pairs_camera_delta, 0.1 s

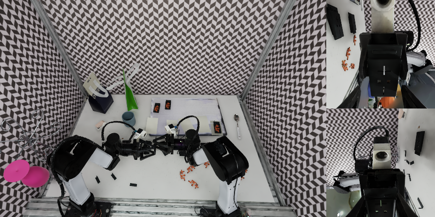R -36 173 814, -100 -3 6, 3 65 76, 38. L -53 203 794, 100 4 -4, -1 -65 -76, 61. Camera 881, -2 -64 -77

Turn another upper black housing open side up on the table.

R: position x=+9 y=+1 z=+1 rotation rx=-0.3 ry=+0.2 rz=-0.1 grip=-3 | L: position x=-9 y=+0 z=+0 grip=+1
